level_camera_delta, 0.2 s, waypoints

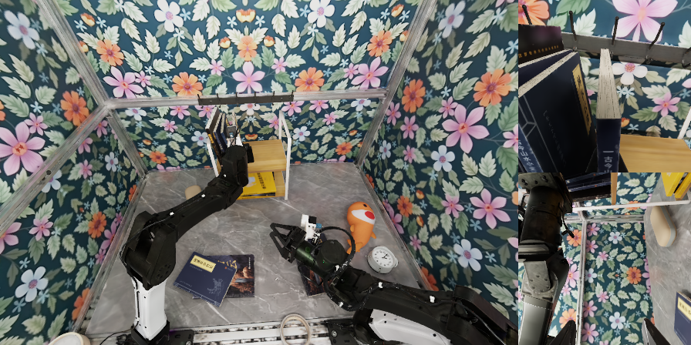R 37 600 336, -78 -1 63, -1 100 1, 49. L -87 482 633, -10 -2 99, 99 -11 10, 8. Camera 821, -1 71 70, 100 2 0

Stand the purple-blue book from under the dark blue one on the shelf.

R500500500500500500501 L496502512500502500492
